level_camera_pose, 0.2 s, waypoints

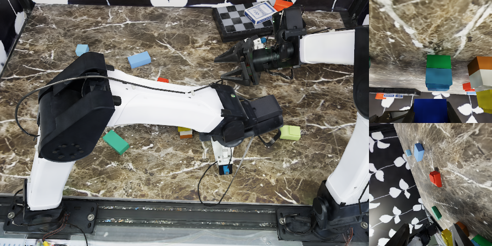R 99 581 519, -88 45 16, 38 87 -33, 50. L 78 616 380, -3 78 62, -99 4 -10, 31. Camera 689, 0 86 52, 100 0 0
R525645380412545516538587467050 L519654345497578562401504490031

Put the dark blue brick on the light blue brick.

R525646380412544517538587468049 L518655346493577564400499490000
